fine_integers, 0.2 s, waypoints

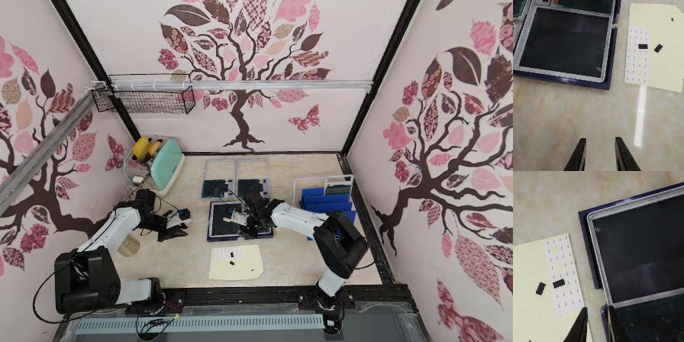R 232 6 83, 2 56 -82, 98 -18 -10, 19. L 227 226 108, 10 -58 -81, -98 -19 1, 26. Camera -127 -62 892, 64 0 -77, -2 -100 -1
23179,597,8314,-20506,-16575,-5345,1879,22686,22645,10776,20510,-16850,6583,2581

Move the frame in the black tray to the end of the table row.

24038,1208,8585,-18478,-18936,-5498,1806,22164,22353,11202,20332,-16862,6713,2642
